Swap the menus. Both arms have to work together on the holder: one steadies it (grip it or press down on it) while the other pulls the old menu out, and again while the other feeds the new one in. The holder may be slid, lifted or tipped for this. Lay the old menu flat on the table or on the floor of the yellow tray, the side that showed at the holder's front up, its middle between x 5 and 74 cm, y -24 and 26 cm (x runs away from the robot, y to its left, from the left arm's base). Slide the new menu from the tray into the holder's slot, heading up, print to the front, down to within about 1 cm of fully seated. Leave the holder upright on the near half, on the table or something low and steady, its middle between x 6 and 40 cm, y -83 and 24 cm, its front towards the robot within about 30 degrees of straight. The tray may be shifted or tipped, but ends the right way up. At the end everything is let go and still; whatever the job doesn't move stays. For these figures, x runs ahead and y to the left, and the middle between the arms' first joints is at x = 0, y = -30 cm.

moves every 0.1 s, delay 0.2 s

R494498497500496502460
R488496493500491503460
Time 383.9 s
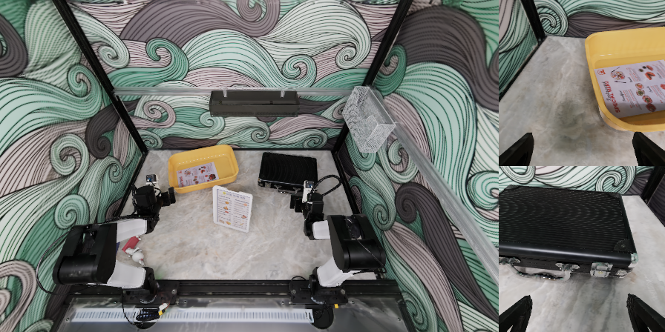C550 R563704378507546588600498493091 L401698381486547587599502515092

R473491484501481507474
R461484477502472509494
R445477470502461513500
R433476464502453516500
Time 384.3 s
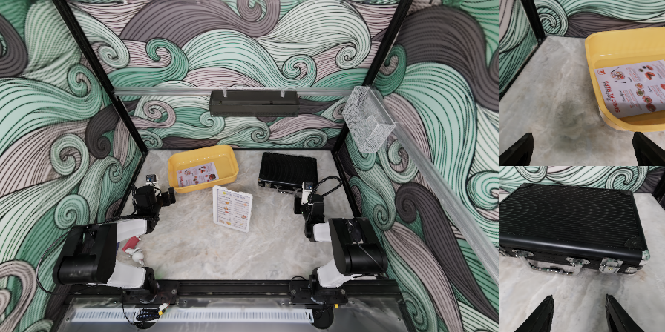C550 R558702374494546588600503506047 L401698381486547587599502515092

R423477457501446518500
R419480450499442519500
R419479447499441519500
R420474447501442519500
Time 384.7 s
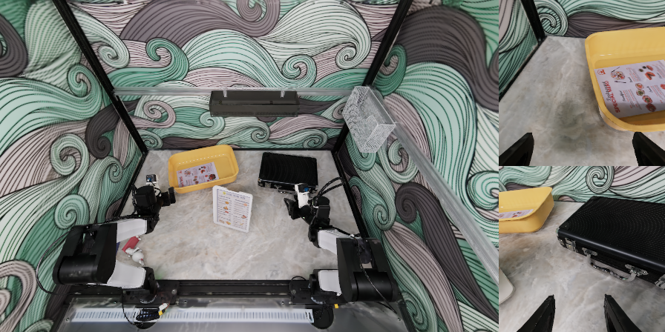C550 R543695367455540580589516543047 L401698381486547587599502515092

R428471456503449518500
R438474463503456516500
R457479475504470512500
R470482484504480509500
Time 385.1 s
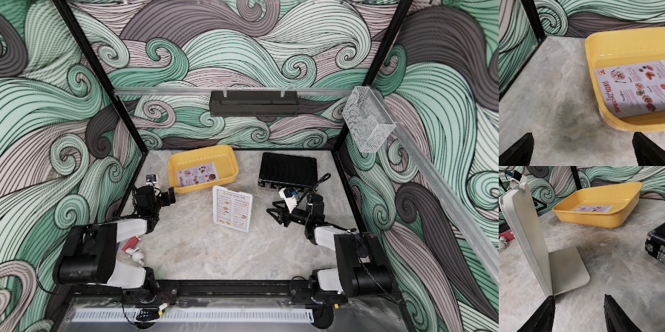C550 R521692354415529544552531580047 L401698381486547587599502515092

R483484492504488506500
R490487497504493504500
R495488500503496503500
R496491500502497502500
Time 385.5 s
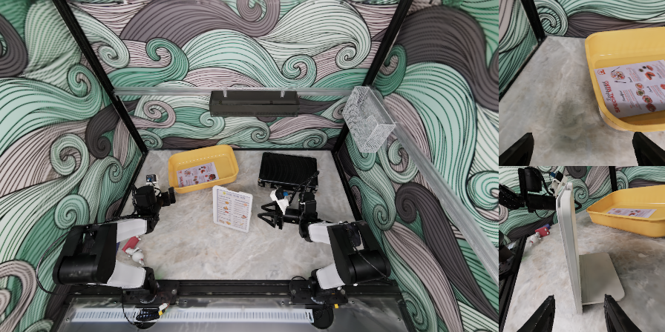C550 R512689349406522527533533589047 L401698381486547587599502515092

R496492500502497502500
R496493500502497501500
R497494501502497501500
R498496500
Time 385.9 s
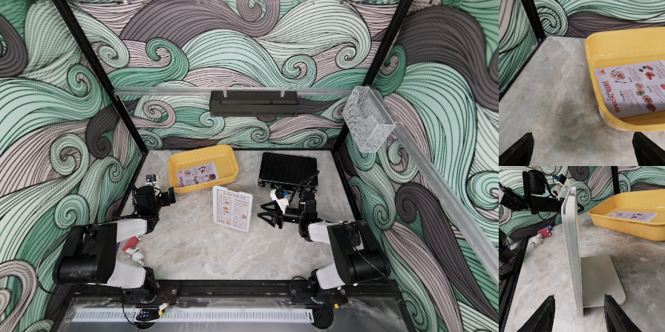C550 R512688350405520526531532590047 L401698381486547587599502515092

hold
R500502499
R500502499
R500502500
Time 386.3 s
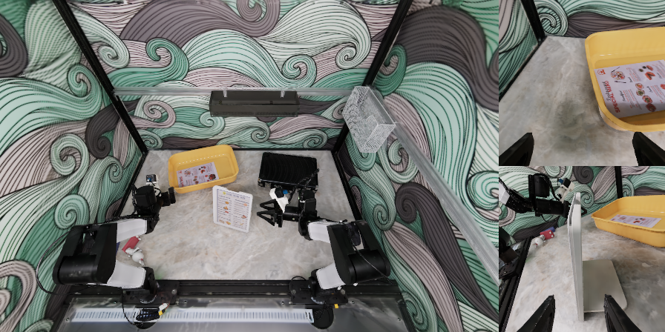C550 R511686350405519524529531590047 L401698381486547587599502515092

R500502500
hold
hold
hold
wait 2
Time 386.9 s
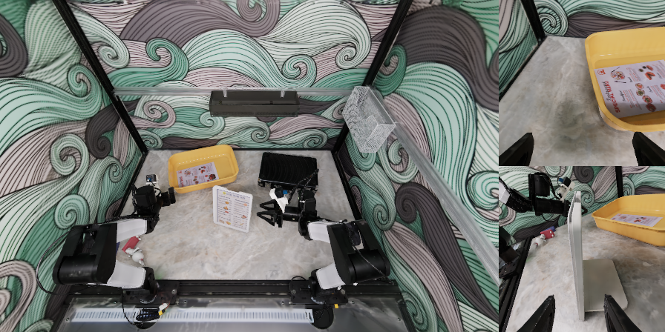C550 R511687350405519524529531590047 L401698381486547587599502515092

R497501501
R493501501
R484503503
R478502507
R475501510501504501500
R475499513502505501500
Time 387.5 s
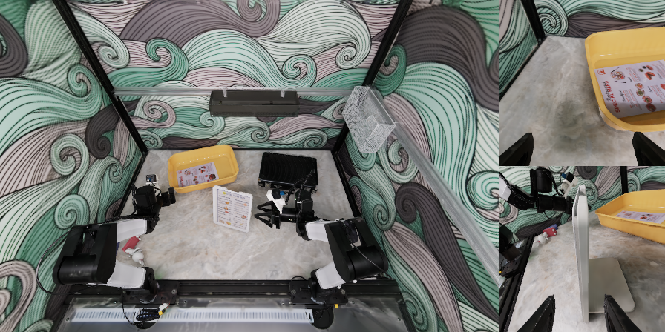C550 R506689348404521520526533591047 L401698381486547587599502515092

R481496514503506501500
R486494514504506501500
R494493512504506502500
R498494510503505502500
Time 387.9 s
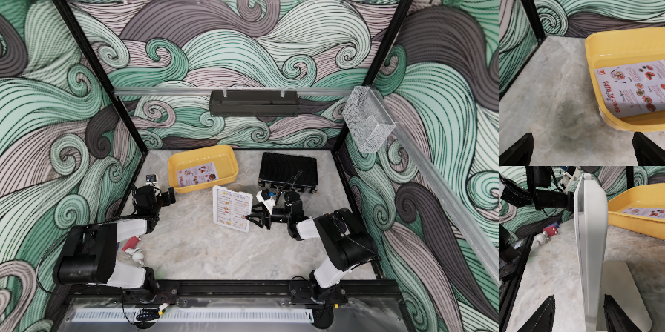C550 R499691349404522520526534591047 L401698381486547587599502515092

R501495508502504501500
R501495507502503501500
R501495506502503501500
R501495505501503501500
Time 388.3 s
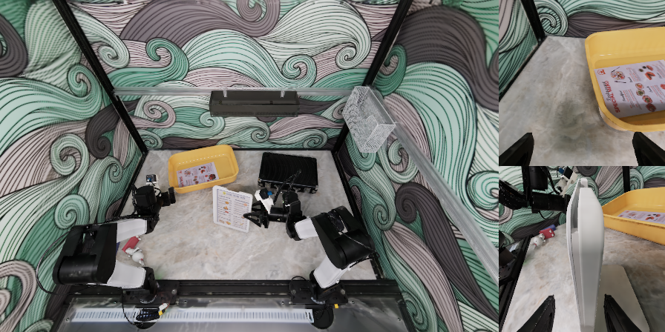C550 R498691350405521522528532590047 L401698381486547587599502515092

R501496505
R501497503
R500497502
R500498501
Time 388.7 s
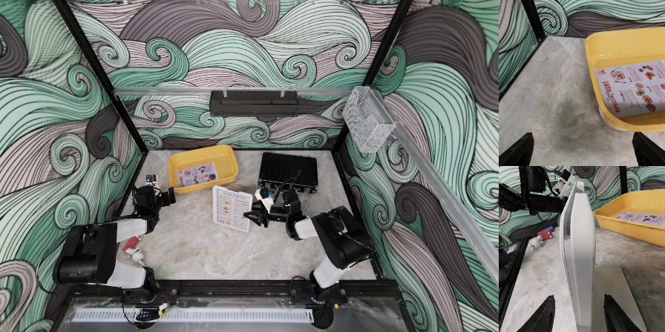C550 R498690351405521524529532590047 L401698381486547587599502515092

hold
hold
hold
R500499500501500500460 L500500500500500500460
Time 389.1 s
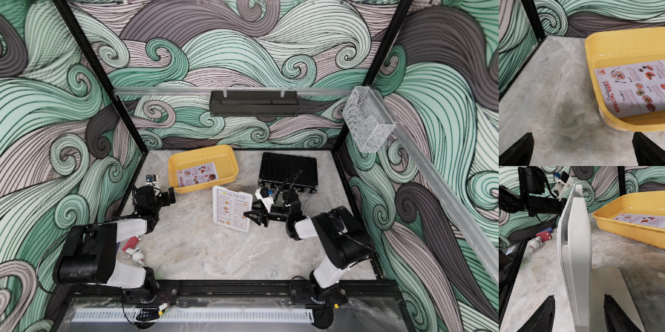C550 R498690351405520525530532590047 L401698381486547587599502515092

R500499500501500500460 L500500500500500500460
R500499500500500500475 L500500500500500500460
R500500499500499500487 L500500500500500500461
R500500499499499500487 L500500500500500500471
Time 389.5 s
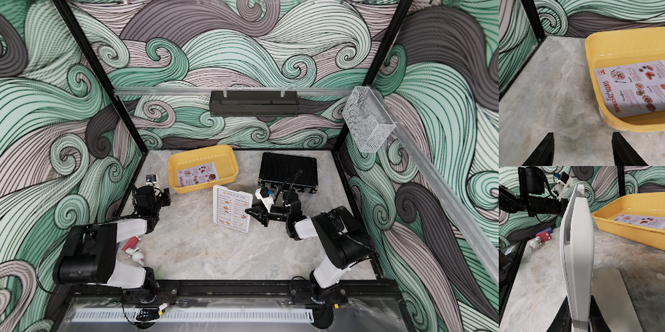C550 R498690352405520525530531590014 L401698381486547587599502515048

R500500499499499500487 L500500500500500500490
hold
hold
hold
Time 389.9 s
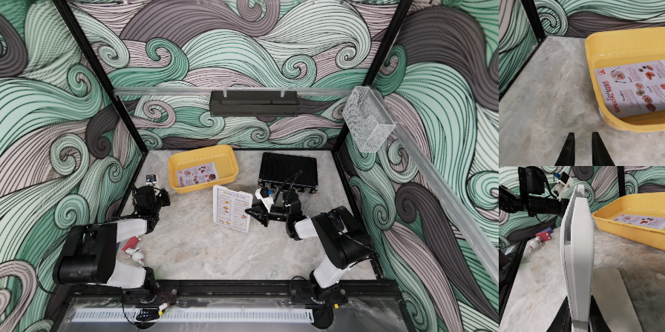C550 R498690352405520525530531590014 L401698381486547587599502515015

hold
hold
R500495498 L504498499499500499500
R501490498500500500490 L509496498498499497500
R503478499503501499490 L519490495495498494500
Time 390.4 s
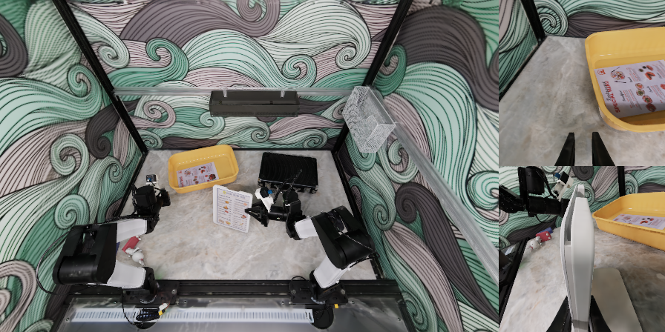C550 R498689352405520525530531590014 L401698381486548587599502515015

R505466500507503498490 L527480494494496490500
R506460507517508495490 L537470492492494486500
R507457515528512492490 L543469487488491483500
R509472523540519485490 L549474480483490481500
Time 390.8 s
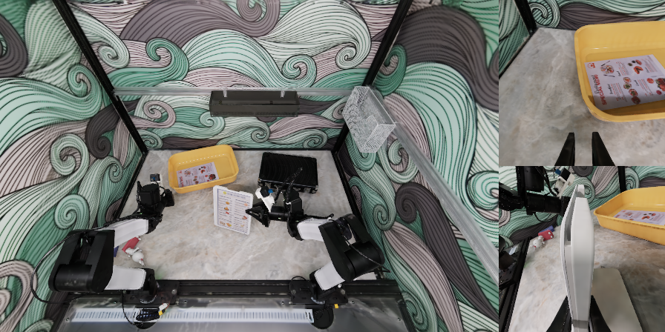C550 R499686350406524525532533589014 L408696380490553584599497514015

R510488527548524479490 L550479474479488479500
R512500527550527476490 L551480470476486478500
R517505526550528475490 L551479468475485478500
R519493526545525481490 L553480468474485478500
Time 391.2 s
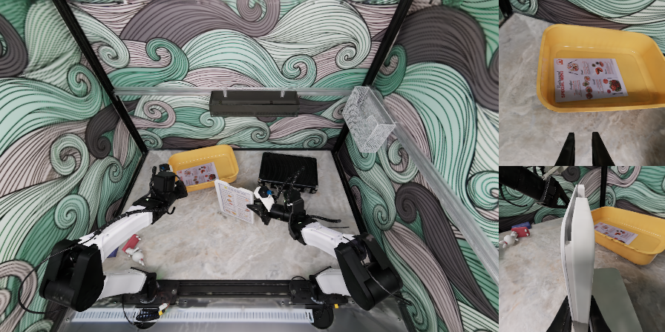C550 R501682353415528544547502588014 L428683378499562578596479517015

R520487527539523485490 L553484467472485478500
R518484523528518491490 L554484466472486478500
R514481518521513496490 L556481466472487478500
R508479512516508499490 L558479466473488478500
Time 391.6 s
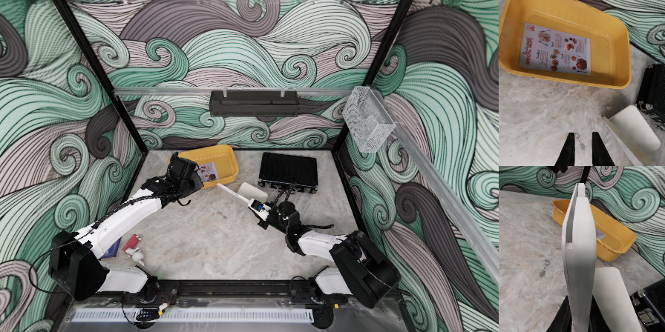C550 R504687356431527567556462574014 L453670372512576563585460533015

R504478509514505501490 L558479466473488478500
R502478508513504502490 L552486470475489480500
R501478506512503503490 L546492474476490483500
R501478506512502504490 L534502481481492488500
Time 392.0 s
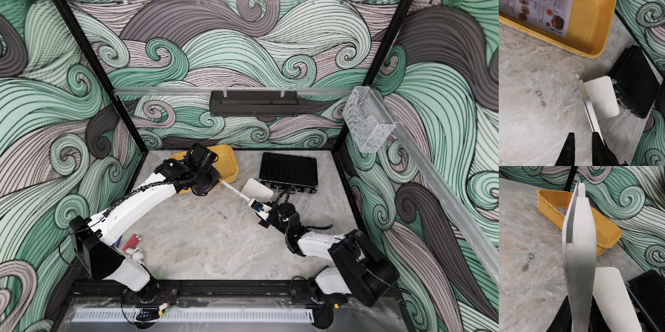C550 R506688357435527571558457570014 L472661366525582551573449546015

R500477505511502504490 L526507486485494492500
R499477505510501505490 L514511491490496496500
R498478504509500505490 L508509496493497498500
R497480503507500505490 L504505498496498499500
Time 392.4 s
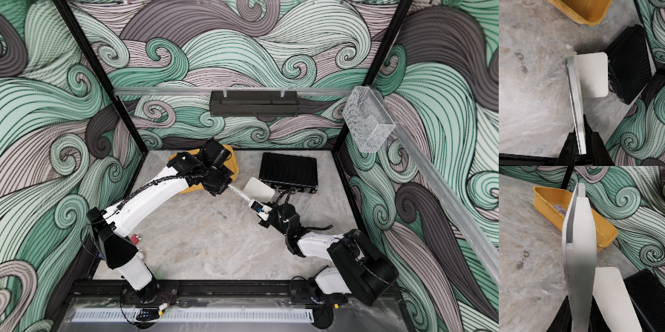C550 R507687358437525573559453566014 L484661362534586539562449560015

R498485502505500504490 L503503498
R498491501503500503490 L502502498
R499495500 L502502498
R499498500 L502502498
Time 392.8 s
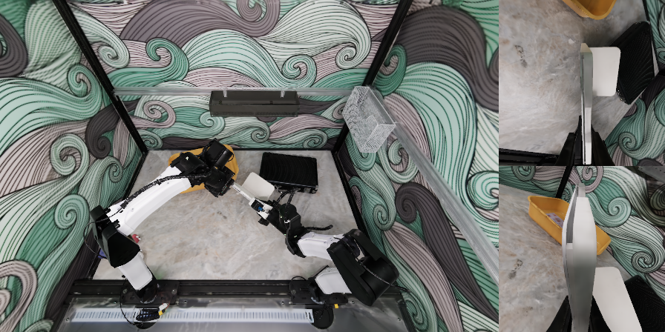C550 R506683359436518575560451563014 L484662362534586537560450562015

L502502499
R500502500 L501501499
R500502500
R500502500 L499498499
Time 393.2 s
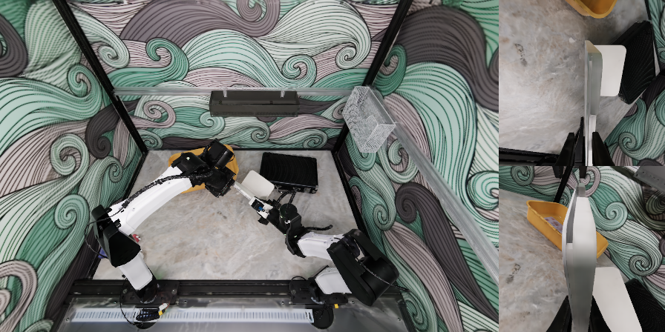C550 R506682359436517575561451563014 L485662362534587536560450562015

R500502500 L499498499
R500502500
R500502500
R500502500
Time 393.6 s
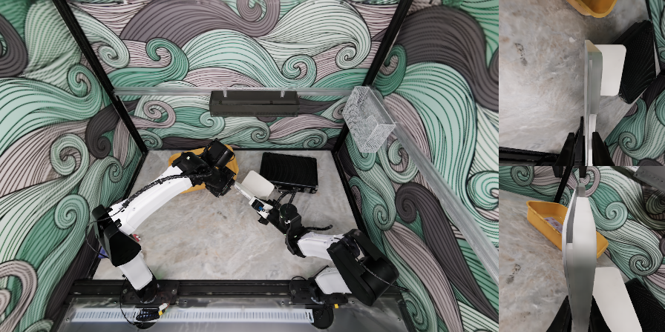C550 R506682359436517575561452563014 L485662362534587536560450563015

R500502500
R500502500 L503500499
R500502500 L506500498501501499500
R500502500 L509503499
R500502500 L511505501
L510509504
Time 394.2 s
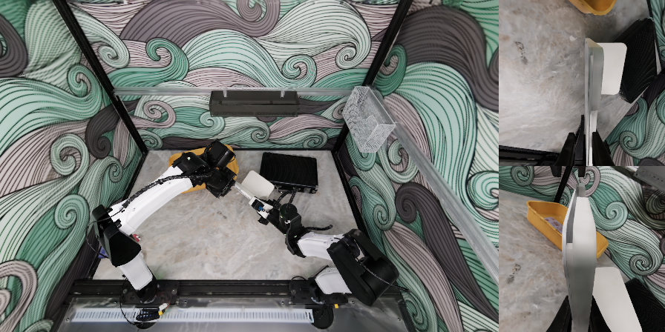C550 R506682359436517575561452563014 L486662361534587536561451562015

L509513507
L505515507
L503516506
L499517502
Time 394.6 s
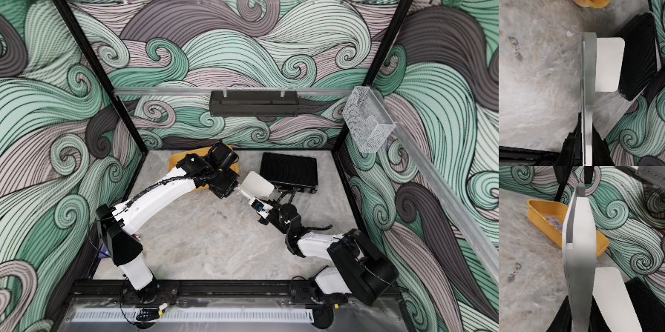C550 R506682359436518575561452563014 L489663361535586536561450561015

L497515500
L497512500
L496506499
R500496500 L496501499
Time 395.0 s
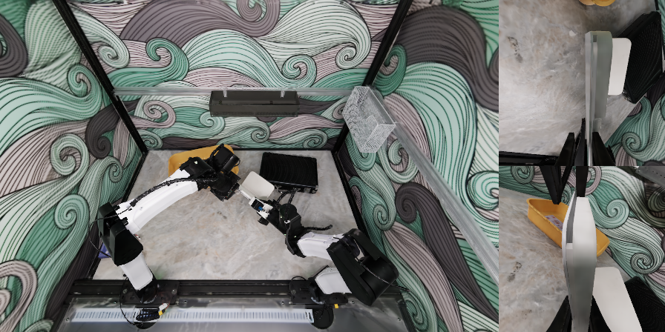C550 R506683359436518575561452563014 L489668361534587535561451562015

R500496500 L496499499
R500495500 L495496498
R500495500 L494495497
R500495500 L493491496
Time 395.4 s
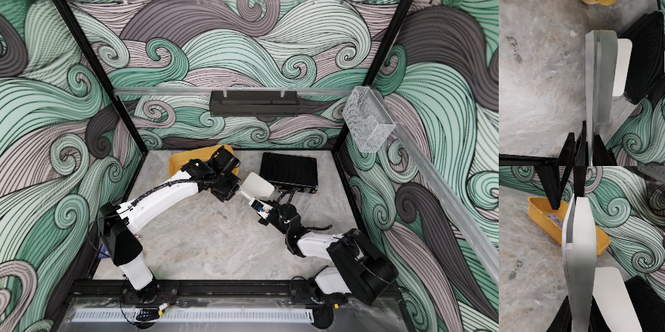C550 R506684359436519575560452564014 L489670361535587535561451562015

R500496500 L491487494
R500496500 L490484492
R500496500 L489481491
R500497501 L489481492
R501498501 L490483492
L491488494
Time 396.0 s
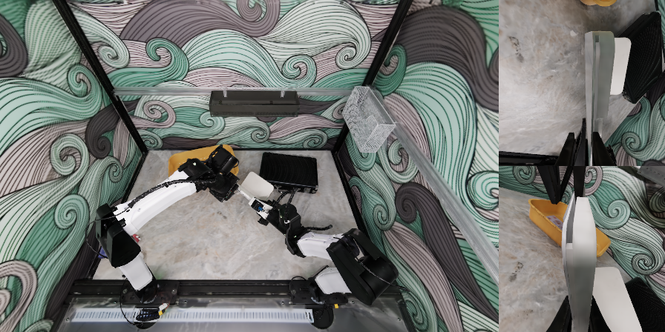C550 R506683359436518574560452564014 L488667360535587535561450562015

L492491495
L493492496
L493492496
L493492496
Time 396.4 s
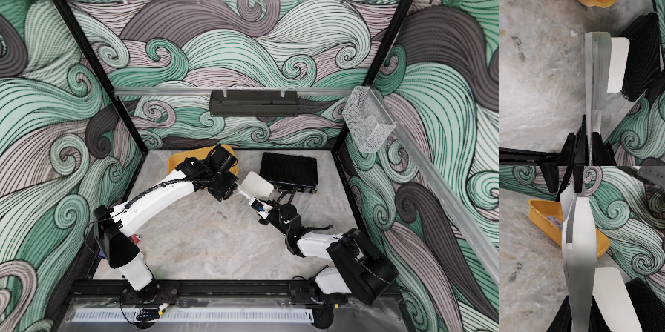C550 R506683359436518574560452564014 L487666360535587535561450562015

L494493496
L495496498
L497500500
L499502501
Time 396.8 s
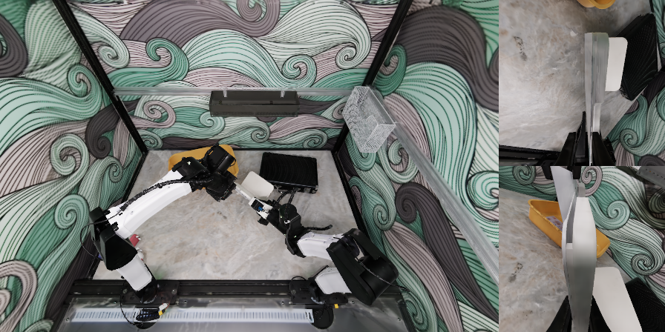C550 R506682359436518574560452564014 L486663358536586536560449562015

L499502501
L499502501
L499502501
L499502501
L499502501
L499502501
L499502501
L499502501
L501500502500501501485
L504499504500501500485
L505498504
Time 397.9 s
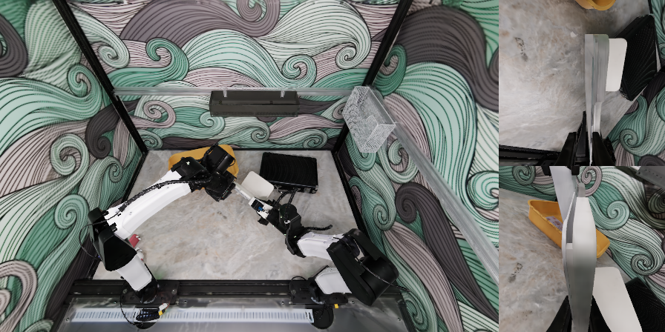C550 R506683359436518574560452564014 L486663359535586537560449561009

L506499506
R501501501 L506498504
L505496502
L501488498
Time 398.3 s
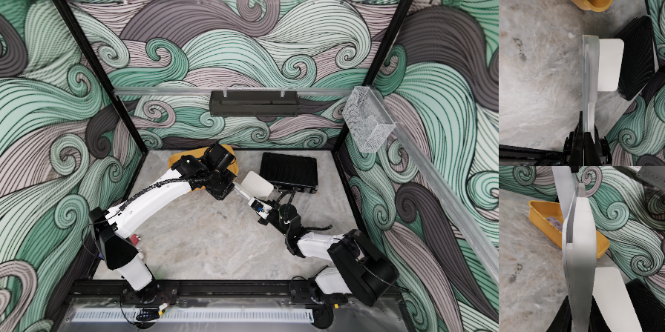C550 R506682359436517575561452563014 L486661359535586537560449562001

R499502499 L498481495
R499502499 L493469489502502497500
R498502499 L489460484503502496500
R498502499 L482450478507502492500
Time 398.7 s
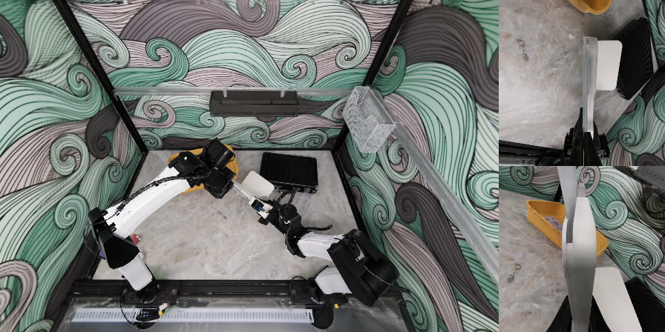C550 R506682359436517575561452563014 L485657358534586537561450562001

R498502499 L478439474511502488500
R498502499 L476440471516502484500
R499502499 L477447471519502481500
L481462476521502479500
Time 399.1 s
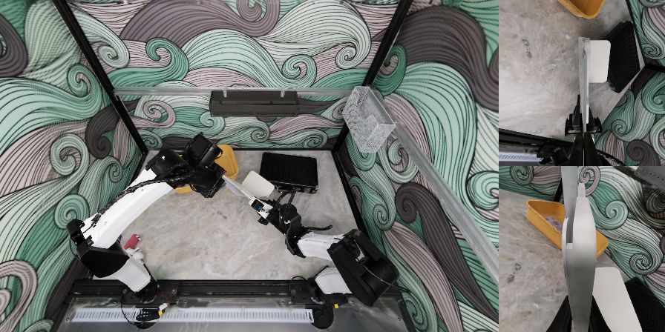C550 R506682359436517575561452563014 L477640350541579545556439557001

L488466483524502476500
L494465488525502475500
L497460490526502474500
L500456493523503477500
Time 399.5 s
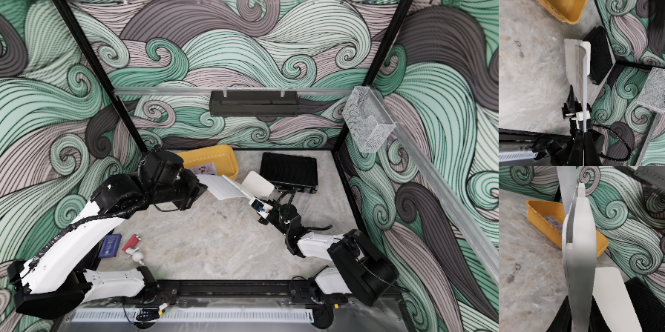C550 R506682359436517575561452563014 L466633340553562558544422544001

L500456494520503480500
L504459497514503485500
L505466498510503490500
L507476500507503493500
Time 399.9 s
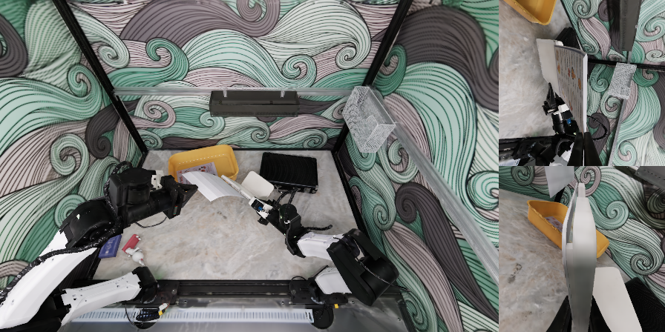C550 R506682359436517575561452563014 L462623336562541567529409529001

L507478500506503494500
L508481501505503495500
L509483502505503495500
L508482501505503495500
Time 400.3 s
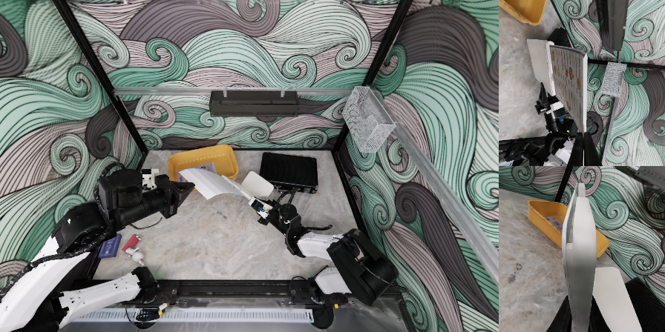C550 R506682359436517575561452563014 L462621335562539568527408527001

L508483500505503495500
L507484501505503495500
L506487501504503496500
L505492501502502497500
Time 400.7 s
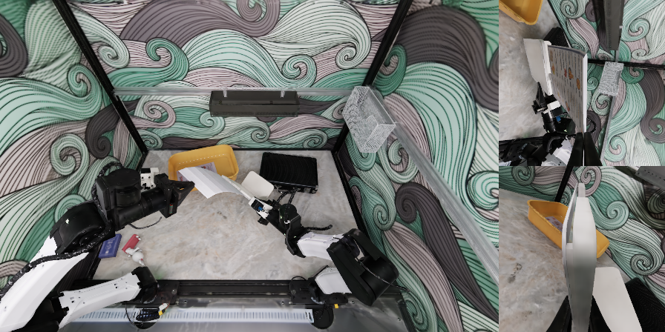C550 R506682359436517575561452563014 L462618335563535569525406525001

L504496499
L502499499
hold
hold
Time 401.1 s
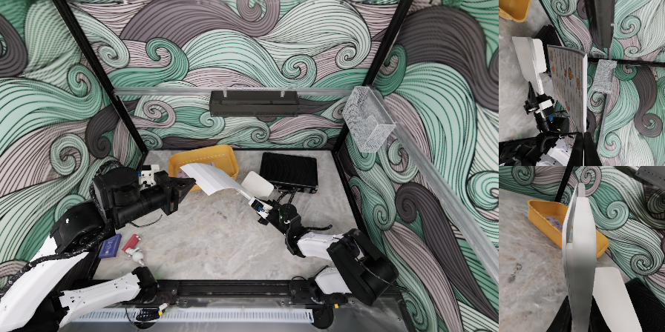C550 R506682359436517575561452563014 L463616335565532569523405522001

hold
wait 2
L495504501501501506500
L492505503503503511500
L482509505506507525500
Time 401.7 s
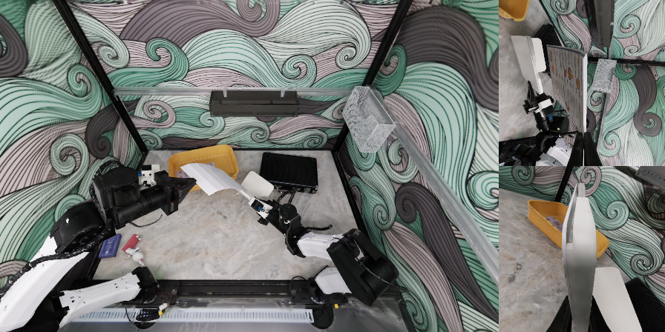C550 R506682359436517575561452563014 L464616335566532568524405521001

L475515507509510536500
L467523507511515550500
L461532505512520560500
L456535504513522567500
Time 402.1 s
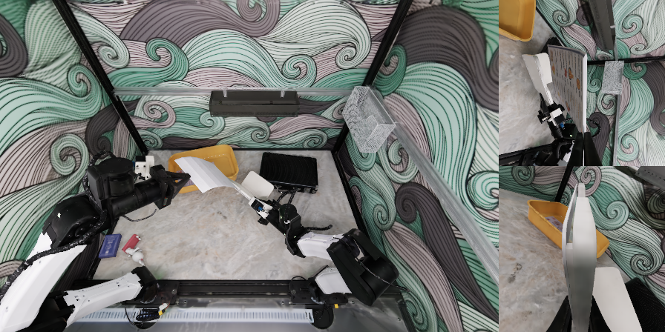C550 R506682359436517575561452563014 L458615339560539569543411513001

L454537504513524571500
R499498500498497501490 L450539505513523572500
R498497499496494502490 L442533507515522572500
R496492496490488504490 L435531511515520570500
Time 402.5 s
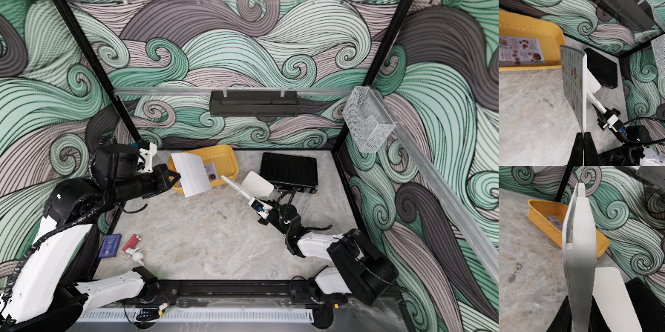C550 R506682359436517575561452563014 L446625343539564566590458487001

R493486492486482507490 L431533514515519568500
R486477482479474511490 L427533516514518565500
R480471471474467515490 L427527519515519561500
R473473453466461516490 L430521523516520559500
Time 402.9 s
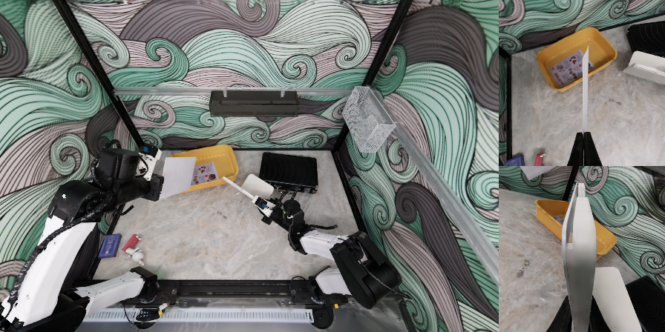C550 R508681359428522566556462574014 L425637347509570571593521468001

R469480438459456515490 L433518526516521558500
R465493425456456512490 L438516529516523557500
R463502418456458510490 L442514531516524557500
R465516423461466507490 L452516535516524551500
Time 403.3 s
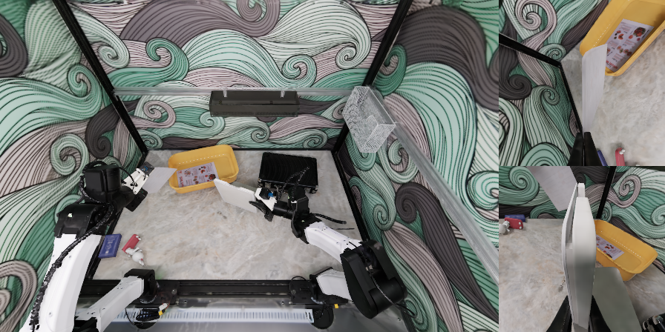C550 R500674350408522532531492595014 L399648351482560578564568463001

R469526430466472505490 L461517538515523546500
R480535448474482502490 L475524544514520536500
R487536462481488500490 L484530547513516527500
R492525478489493501490 L492537549511512518500
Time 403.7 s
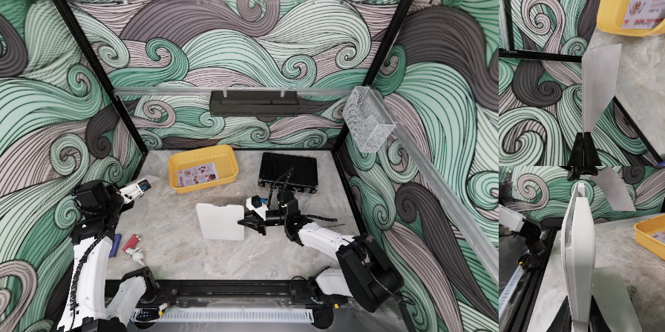C550 R491679332402521500504519598014 L383659358474546585528588461000

R495517487494495502490 L495544549510507511500
R497510491496496502490 L498545542508504507500
R498507492496496501490 L499540535509502505500
R499504491495496500490 L497537521506500504500
